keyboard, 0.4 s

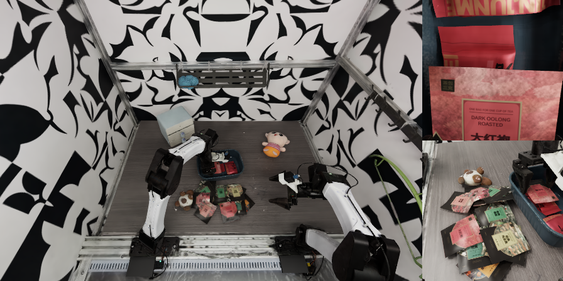R 251 698 302, -90 40 19, 20 0 98, 88. L -6 835 486, 18 98 1, 14 -2 -99, 78. Camera 883, 0 78 63, 100 0 0

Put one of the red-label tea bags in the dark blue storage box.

L> f1 x1
